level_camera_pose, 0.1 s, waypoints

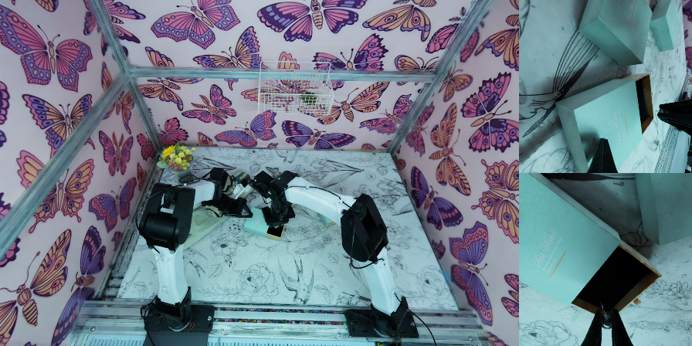R 70 795 414, 0 100 0, 95 0 30, 12. L -30 813 463, 75 65 -5, 59 -71 -40, 0. Camera 861, 1 77 64, 100 -1 0
R517699354500600500595500530012 L493703366575565495559429460000

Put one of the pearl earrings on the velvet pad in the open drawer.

R516704354500600499596500527006 L491705365573569495562431462000
